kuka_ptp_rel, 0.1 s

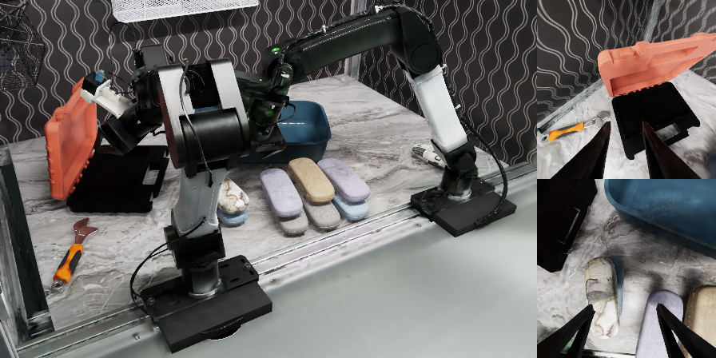R joints 70 120 102 -57 23 70, 219 108 121, 44 9 -89, -3 -99 -11, 81. L joints -7 63 42 -25 -35 -37, 307 365 182, 62 51 -59, 67 -74 7, 45. Camera -608 517 667, 73 -41 -55, -48 -87 1

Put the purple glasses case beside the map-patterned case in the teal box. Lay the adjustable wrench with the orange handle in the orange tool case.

R: PTP_REL {A1 0.70, A2 0.03, A3 -0.22, A4 -1.13, A5 -0.32, A6 1.82}
R: GRIP(81.5)
L: PTP_REL {A1 1.63, A2 -0.47, A3 -0.43, A4 -0.16, A5 1.98, A6 2.27}
L: GRIP(45.5)
